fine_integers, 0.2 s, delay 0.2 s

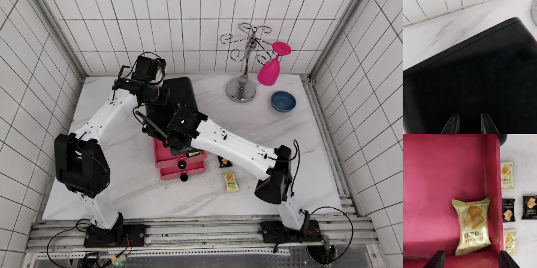R 249 44 210, 40 -9 -91, 11 -98 14, 52. L 469 149 201, 60 -19 -78, -31 -95 0, 23. Camera -109 22 884, 50 -2 -86, -3 -100 1
24922,4363,21043,29514,2048,6163,5195,46910,14859,20054,28317,-4490,10026,2251

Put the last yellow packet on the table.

24934,4279,20798,29485,2093,6077,5320,46371,14925,17800,28738,-4609,9138,2168
